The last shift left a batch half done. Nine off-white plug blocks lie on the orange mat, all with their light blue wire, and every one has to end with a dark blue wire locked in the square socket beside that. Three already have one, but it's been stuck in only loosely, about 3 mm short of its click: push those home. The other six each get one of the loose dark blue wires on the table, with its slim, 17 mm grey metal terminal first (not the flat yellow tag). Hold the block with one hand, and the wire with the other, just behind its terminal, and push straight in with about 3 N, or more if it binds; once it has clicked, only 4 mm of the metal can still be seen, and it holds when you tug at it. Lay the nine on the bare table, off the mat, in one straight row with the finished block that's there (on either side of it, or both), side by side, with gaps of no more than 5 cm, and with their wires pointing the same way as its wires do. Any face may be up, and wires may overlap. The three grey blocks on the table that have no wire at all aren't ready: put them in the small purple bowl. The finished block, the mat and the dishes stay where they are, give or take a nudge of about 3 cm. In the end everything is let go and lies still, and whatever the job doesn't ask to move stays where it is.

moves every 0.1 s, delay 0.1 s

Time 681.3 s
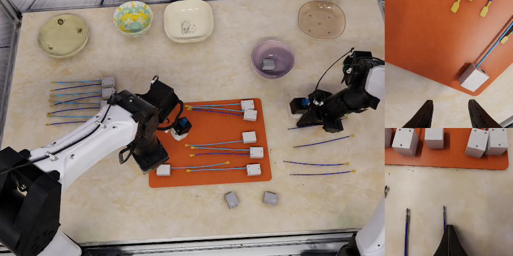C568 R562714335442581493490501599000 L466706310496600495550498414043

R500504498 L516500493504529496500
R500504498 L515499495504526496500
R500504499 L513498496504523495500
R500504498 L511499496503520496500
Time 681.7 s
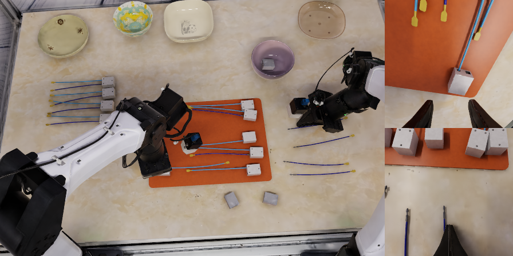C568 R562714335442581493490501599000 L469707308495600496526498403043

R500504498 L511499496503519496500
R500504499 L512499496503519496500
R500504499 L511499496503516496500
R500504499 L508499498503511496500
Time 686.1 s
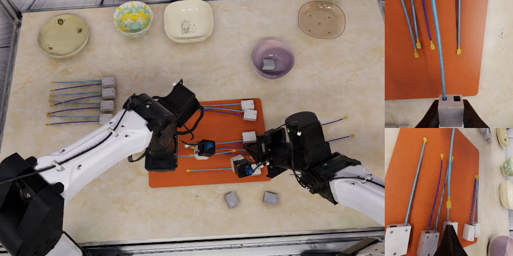C568 R525702317437566542486437577000 L477700310500600500499500400024

R474455514527505508500 L506483525491494501490
R473454513527505508500 L508489527490493501490
R473452514528505509500 L507489524489494502490
R473453513527505509500 L509487525489494501490
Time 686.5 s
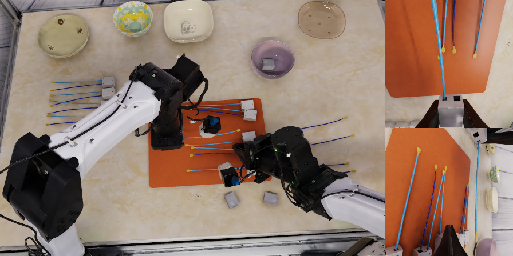C568 R517700316437557553486425565000 L480696320500600494504494400024

R475462518521505508500 L505490514492496501490
R478467524516505508500 L500493499493497501490
R479468527512504509500 L498493492494498502490
R478463527512503510500 L501493494496499501490
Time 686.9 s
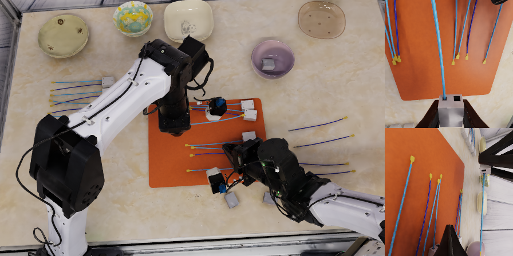C568 R512701317439553559486419557000 L483695326500599488508488401024

R477460524512502511500 L502494498
R479461520511501511500 L502495498
R480464518510501510500 L502496498
R483464516510501510500 L502496498
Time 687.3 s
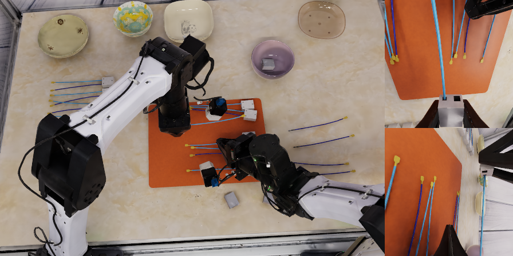C568 R509701320439551561487418556000 L483694326500599487508487401024

R482463515510501509500 L504495498
R481463513509501509500 L507495499
R480462512509501509500 L508495499
R483463512509501509500 L506496498
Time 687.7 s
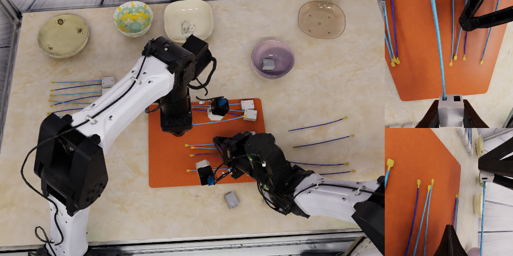C568 R506701321439550561487417555000 L485694326500599487507487401024

R487466511508501509500 L502496498498497500490
R489467511508501509500 L500496498499497500490
R489466511508501509500 L500496499
R489465511508501509500 L500496499
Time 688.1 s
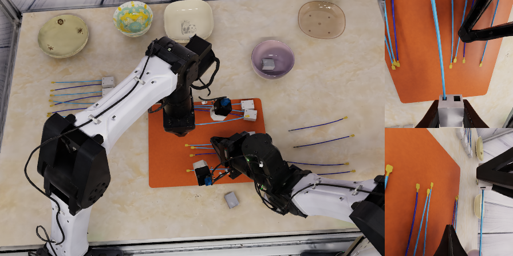C568 R505701321439550561487417555000 L486694326500599487507487401024

R489465511508501509500 L500496499
R490467510508500508500 L500496499
R493473507506500506500 L500496499
R496482503504500504500 L500497500
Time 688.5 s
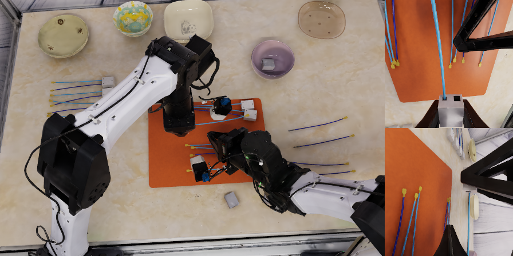C568 R503696323437544564492414551000 L486694326500599486509486401024

R498491501502500502500
hold
hold
R501502500
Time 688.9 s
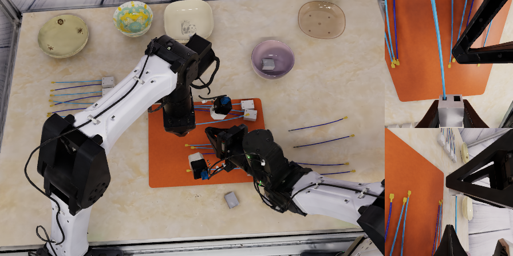C568 R502692324435540565495413549000 L486693325500599486509486401024

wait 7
R513498493
R526494486
R530494483
R535502491491498498526
R536514498483496496526
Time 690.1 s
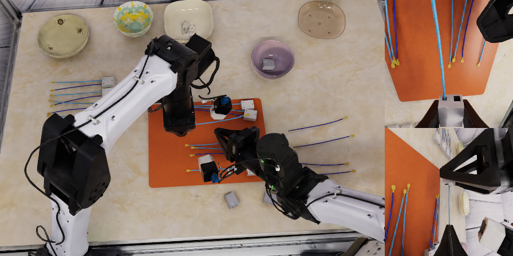C568 R508687322435537567498412547004 L486693325500599486509486401024

R540522501475495495518
R537522498472492496500
R534520494471490497500
R534522490469489497500
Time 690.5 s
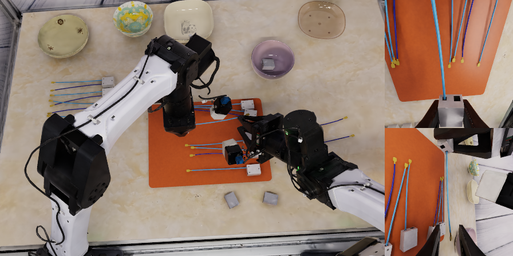C568 R523689328438551560497422563026 L486693325500599486509486401024

R533524487468489497500
R532527486466489498500
R533532483465490498500
R534534481465490499500
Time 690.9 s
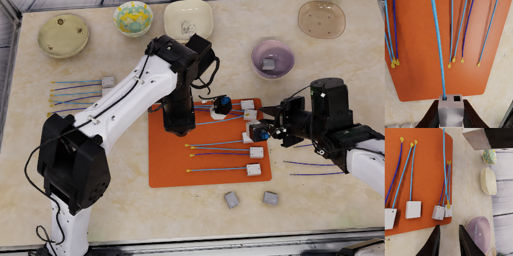C568 R536691333439566545493440579026 L486693325500599486509486401024

R534533480466491499500
R533531480466491500500
R519523477474492501500
R517519476475493502500
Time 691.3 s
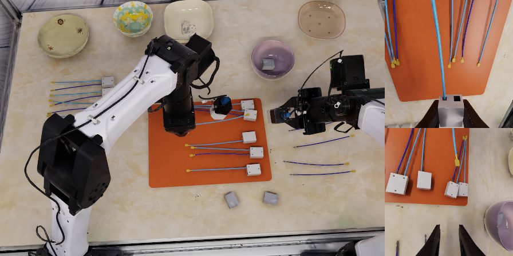C568 R549698336442578524489463592026 L486693325500599486509486401024

R516517476476494502500
R517516482476495502500
R513514482481497503500
R510513479482497502500
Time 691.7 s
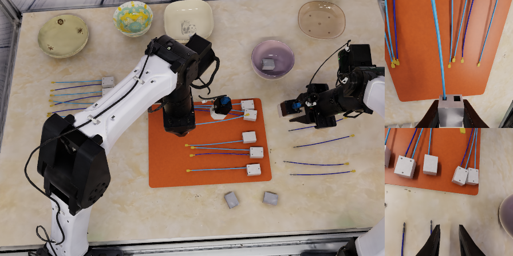C568 R555702337444582510485478596026 L486693325500599486509486401024

R508511479483497502500
R509511483484497502500
R510511484485498501500
R508511482485498501500
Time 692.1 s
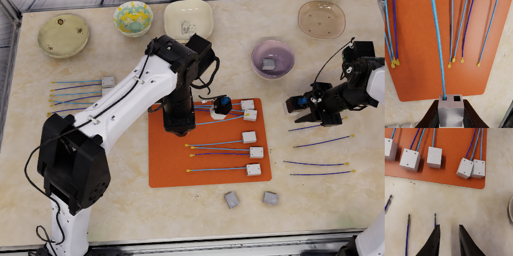C568 R559703337444583503484486598026 L486693325500599486509486401024

R507510482485498501500
R507510483485498502500
R507510483485498502500
R505509482487498502500
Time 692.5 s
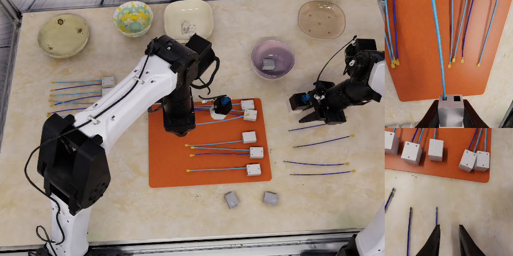C568 R561705338445584498483492598026 L486693325500599486509486401024

R501507481489498502500
R499506481490499503500
R498505482490499503500
R498505483491499503500
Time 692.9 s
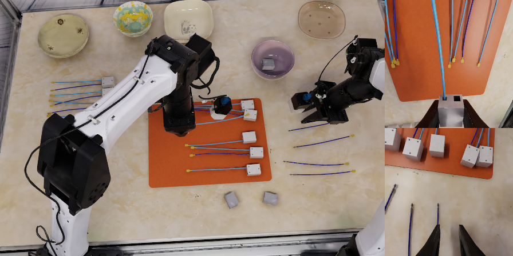C568 R563706337446584495483495598026 L486693325500599486509486401024

R498505483491499503500
R499505485492499503500
R499503488494500502500
R498501492496500502500
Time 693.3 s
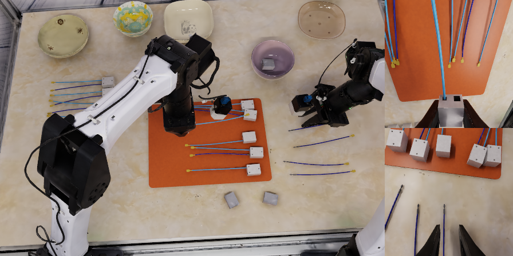C568 R563707335445583490482500598026 L486693325500599486509486401024

R497500496
R498500498
R498500499
hold
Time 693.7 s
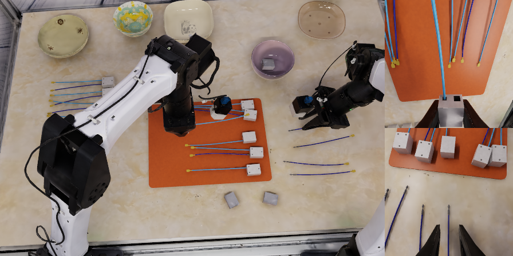C568 R563707333445583488482502598026 L486693325500599486509486401024

hold
hold
hold
hold
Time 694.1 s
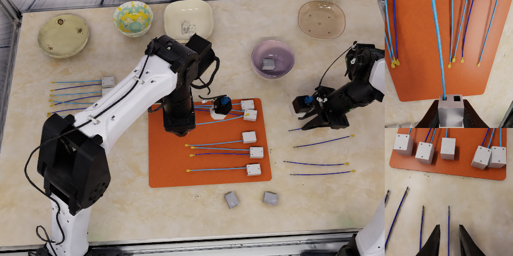C568 R562707333444582488482502598026 L486693326500599486509486401024

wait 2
R500508500
R500513500500501500500
R500517501
R501512504502502500500
R501509506503502500500
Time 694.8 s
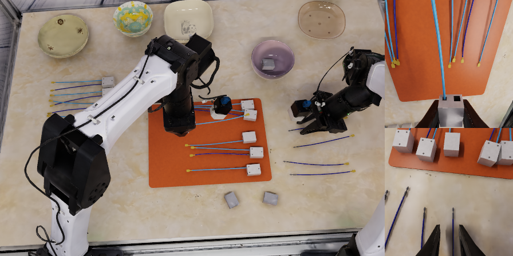C568 R562711331444582486482504598026 L486693326500599486509486401024

R501507506503502499500
R502506506
R502506505
R502507505
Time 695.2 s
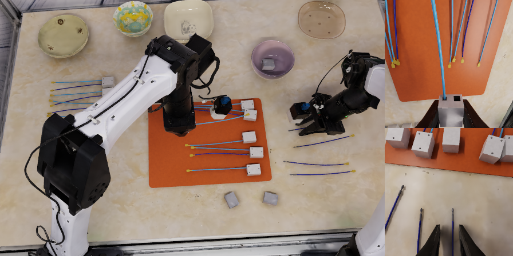C568 R562713332444582488482503598026 L486693326500599486509486401024

R501508504
R501508504
R502506504
R502507504
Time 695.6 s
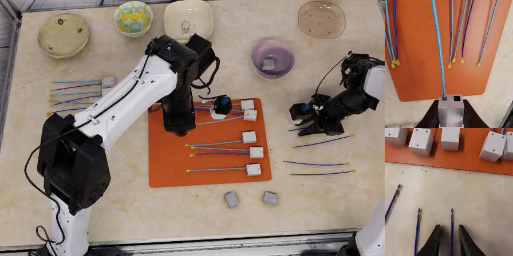C568 R562714332443581488483502598026 L486693326500599486509486401024

R502507504
R502507504
R502507504
R502507504
R502507504
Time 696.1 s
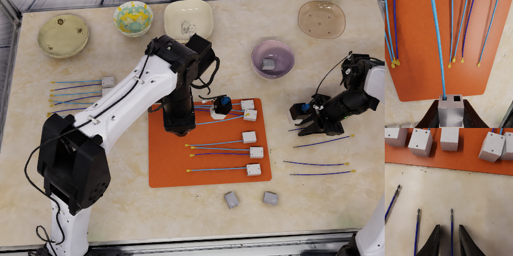C568 R562714332443581488483502599026 L486693326500599486509486401024

R503506504
R503506503501500498474
R503506503501500498474
R503506499499499498491
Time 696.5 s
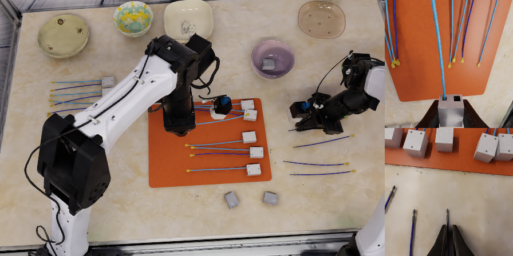C568 R562714333441580491485501599005 L486693326500599486509486401024

R503505498499499497500
R504505498499499497500
R503505498499499497500
R503505498499499497500
R503505498499499497500
R503505498499499497500
R503505498499499497500
R503505498499498497500
R503505498499498497500
R503505498499498497500
R503505498499498497500
R503505498499498497500
R503505498499498497500
R503505498499498497500
R503505498499498497500
R503505498499498497500
R503505498499498497500
R503505498499498497500
R503505498499498497500
R503505498499498497500
R503501498499498497500
R503497498499498497500
R503495498499498497500
R503492498499498497500
R503488498499498497500
R503484498499498497500
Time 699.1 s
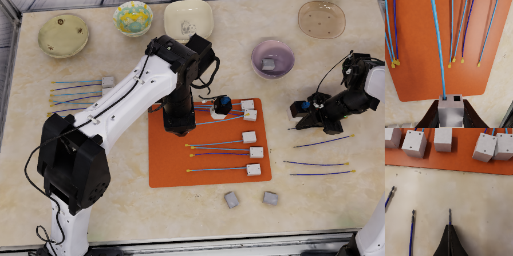C568 R562714334441580491486501599001 L486693326500599486509486401024

R503480498499498497500
R501475497
R500469497
R498464497
